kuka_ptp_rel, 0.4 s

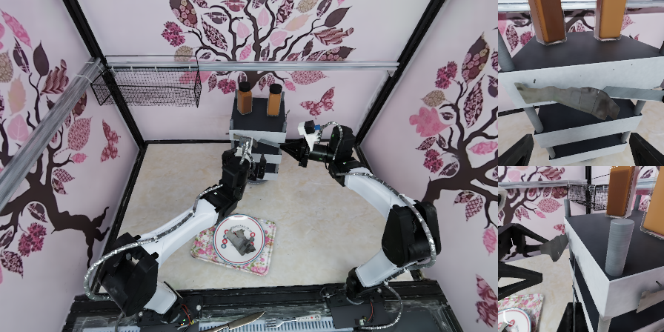R joints 8 93 69 15 -59 -5, 415 -100 308, 38 92 -9, 92 -39 -4, 2. L joints -44 88 66 10 -24 -4, 398 28 299, 93 -31 -18, -32 -95 -3, 93. Camera -112 80 870, 62 -7 -78, -9 -100 2

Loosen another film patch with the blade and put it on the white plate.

R: PTP_REL {A1 2.56, A2 3.28, A3 3.71, A4 -0.84, A5 -0.30, A6 -0.19}
R: GRIP(0.0)
L: PTP_REL {A1 -0.12, A2 -0.19, A3 -0.24, A4 -0.33, A5 0.06, A6 0.03}
L: GRIP(93.2)
